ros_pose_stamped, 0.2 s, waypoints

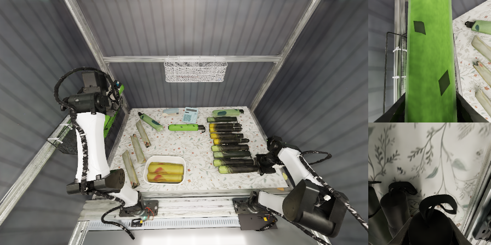R 170 -374 73, -2 3 -100, -100 0 2, 40. L 378 428 411, 61 49 -62, -7 -74 -66, 53. Camera -53 57 795, 63 -1 -77, -2 -100 -1
right_pose: {position: {x: 0.1700, y: -0.3743, z: 0.0728}, orientation: {x: -0.707, y: 0.707, z: 0.019, w: 0.003}}
right_gripper: {position: 0.0398}
left_pose: {position: {x: 0.3778, y: 0.4276, z: 0.4107}, orientation: {x: -0.887, y: 0.146, z: -0.293, w: 0.326}}
left_gripper: {position: 0.0526}

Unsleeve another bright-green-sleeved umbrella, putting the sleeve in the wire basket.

right_pose: {position: {x: 0.1706, y: -0.3705, z: 0.0628}, orientation: {x: -0.704, y: 0.709, z: 0.029, w: 0.019}}
right_gripper: {position: 0.0000}
left_pose: {position: {x: 0.3813, y: 0.4715, z: 0.4125}, orientation: {x: -0.877, y: 0.143, z: -0.261, w: 0.376}}
left_gripper: {position: 0.0121}
